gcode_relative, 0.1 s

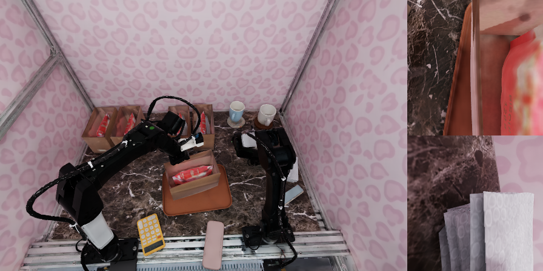R 329 -415 41, -1 -88 -48, -21 -47 86, 53. L 285 -4 190, 10 -45 -89, -98 -22 0, 4. Camera -137 -26 881, 61 -7 -79, -10 -100 1

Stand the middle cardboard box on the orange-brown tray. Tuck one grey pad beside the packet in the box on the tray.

T1 G91 G1 X-5.2 Y-5.2 Z2.3 A-0.1 B0.6 C-0.2 S53.7
T2 G91 G1 X0.1 Y-4.6 Z-11.3 A-0.1 B-0.2 C-0.6 S3.4
